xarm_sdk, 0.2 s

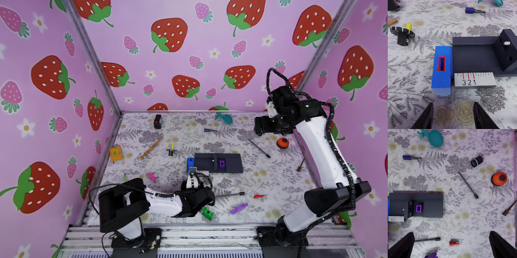R 349 -245 308, 45 1 -89, 0 -100 -1, 92. L 233 67 61, 85 -5 -52, -6 -100 0, 48. Camera -123 66 883, 64 0 -77, -1 -100 0
right.set_servo_cartesian([348.9, -244.5, 307.8, -179.6, -26.5, -0.1])
right.set_gripper_position(850)
left.set_servo_cartesian([233.3, 67.2, 61.2, 179.7, -58.7, -3.1])
left.set_gripper_position(445)

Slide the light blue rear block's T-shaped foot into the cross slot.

right.set_servo_cartesian([348.9, -244.6, 307.6, -179.6, -26.5, -0.1])
left.set_servo_cartesian([221.7, 75.3, 47.6, 180.7, -43.1, -3.8])
left.set_gripper_position(446)
